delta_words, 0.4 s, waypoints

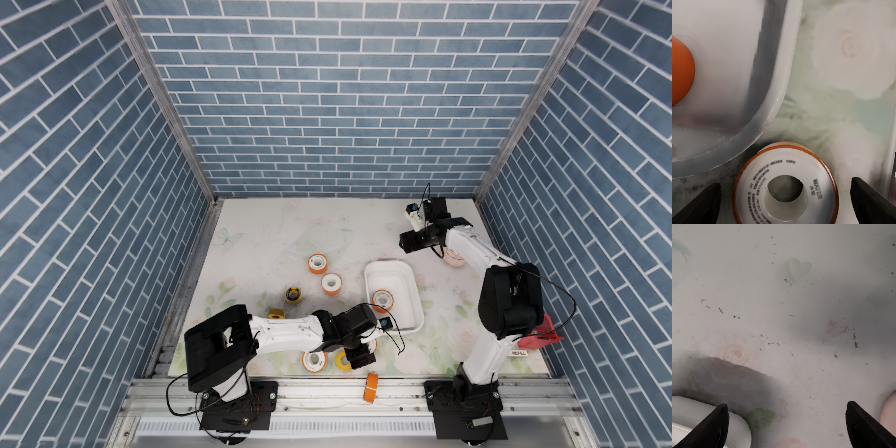R 272 794 566, -18 87 45, 93 1 36, 80. L 94 866 250, 49 86 13, 25 1 -97, 92. Camera 901, 1 78 63, 100 -1 0

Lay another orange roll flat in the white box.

R right 0 close 1 L right 3 down 4 away 2 tipaway 0 open 1
